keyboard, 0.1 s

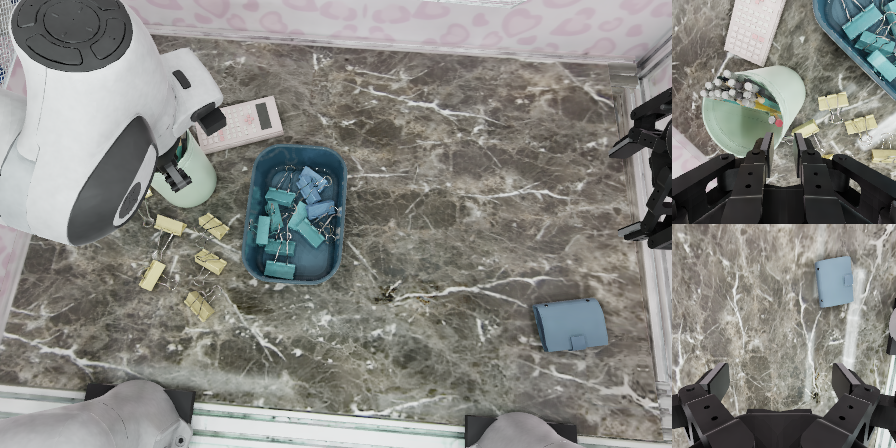R 316 442 163, -1 100 1, -6 1 -100, 85. L -238 547 248, -21 97 15, 59 25 -77, 18. Camera 754, 0 96 28, 100 0 0

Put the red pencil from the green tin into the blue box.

L> d1 f1 s1 i1 q4 x1
